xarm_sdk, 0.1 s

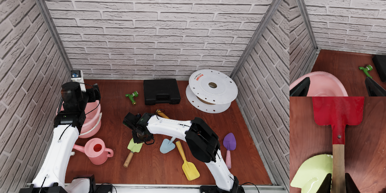R 264 70 31, 19 3 -98, 24 -97 2, 20. L 386 334 318, 94 10 -33, 11 -99 4, 89. Camera -124 69 885, 63 -1 -78, 0 -100 2
right.set_servo_cartesian([264.4, 69.8, 31.3, 179.1, -10.9, 13.9])
right.set_gripper_position(191)
left.set_servo_cartesian([385.6, 334.2, 317.8, 174.0, -70.5, 12.2])
left.set_gripper_position(850)

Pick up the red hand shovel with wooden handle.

right.set_servo_cartesian([268.8, 72.6, 77.3, 180.1, -12.6, 15.1])
right.set_gripper_position(0)
left.set_servo_cartesian([355.9, 312.7, 351.2, 155.2, -58.3, 16.3])
left.set_gripper_position(632)
